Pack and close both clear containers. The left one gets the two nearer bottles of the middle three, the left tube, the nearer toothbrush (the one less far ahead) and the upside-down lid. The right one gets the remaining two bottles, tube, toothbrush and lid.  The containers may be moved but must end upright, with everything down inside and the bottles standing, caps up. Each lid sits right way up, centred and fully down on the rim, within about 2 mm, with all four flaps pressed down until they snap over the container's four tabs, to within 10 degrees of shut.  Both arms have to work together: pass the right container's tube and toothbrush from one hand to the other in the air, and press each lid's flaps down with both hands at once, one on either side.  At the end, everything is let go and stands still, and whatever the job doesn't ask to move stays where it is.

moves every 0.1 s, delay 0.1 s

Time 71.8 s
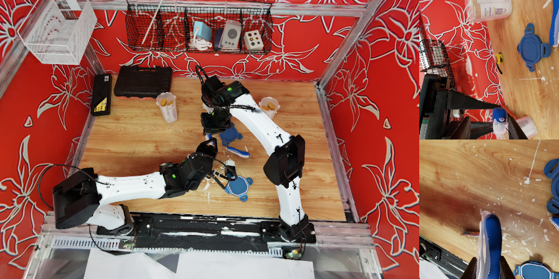C561 R497688358466594498591533524024 L504682347538531587476594476037

L500512505499500503500
L501511502499500503500
L502511500499501503500
L502511500499500503500
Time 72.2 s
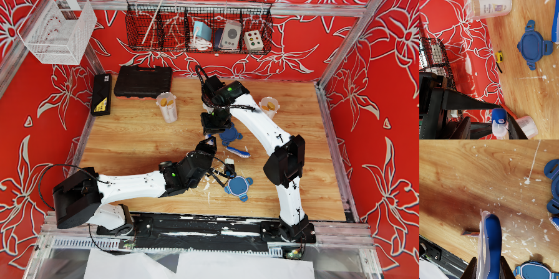C561 R497688358466594498591533524024 L503683348537531587476594477037

L502511500
L502511500
L501509500
L501505500
hold
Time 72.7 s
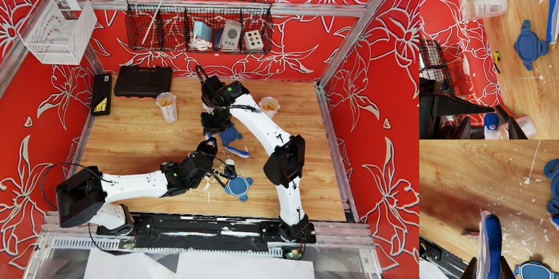C561 R497688358466594498591533524024 L504685348536533587474593476037

hold
hold
hold
hold
L499500500500500500463
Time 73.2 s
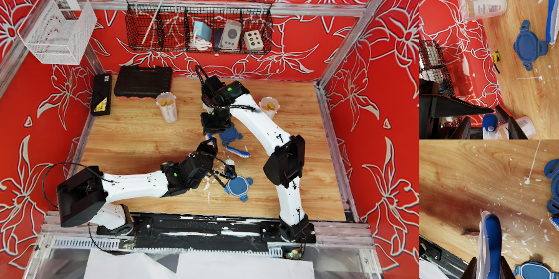C561 R497688358466594498591533524024 L504685348536533587474593476037

L499500500500500500463
L500500500500500500484
L500499499500500500485
L500499499500500500485
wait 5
R500500499500500500522
R500500499500500500522
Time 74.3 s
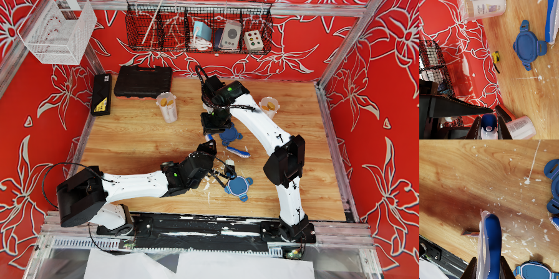C561 R497688358466594498591533524025 L504685348536533587473593476015

R500501500500500500519
R500500499
hold
hold
R503494500 L502498495
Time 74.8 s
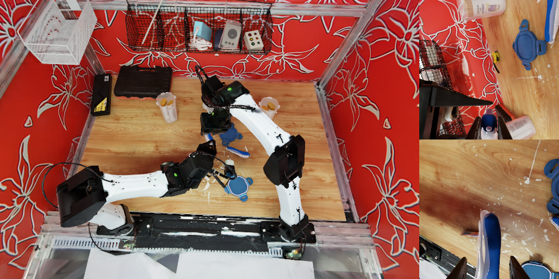C561 R497688358466594498591533524044 L504686348536533587473593476015

R505487501 L504497489
R507480501502497501500 L499494486498496494490
R508475502504494502500 L493490485496492488490
R507480498506488502500 L477483489494487483490
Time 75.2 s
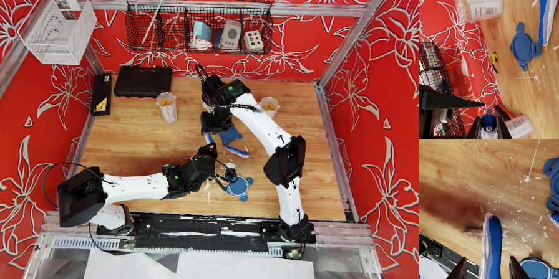C561 R498685357466594498591533525044 L504686345536534587474593474015

R507485496507483503500 L465479491493485480490
R506488497506486503500 L469484494494487484490
R505489496507485504500 L466489496494488486490
R504490495508484504500 L463494497493488488490
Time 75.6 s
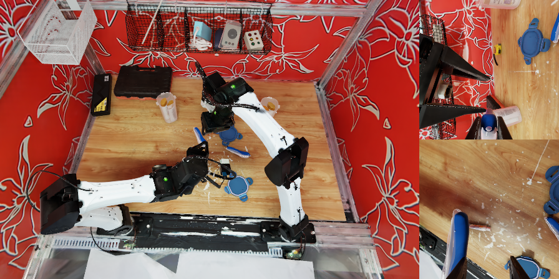C561 R499682356466594498586533538044 L496678343531532589495595468015

R503492496507485504500 L464496497493489490490
R499492497508483505500 L460490500493487488490
R497492496509482506500 L459489502492486487490
R497494496508483506500 L462490503493487488490
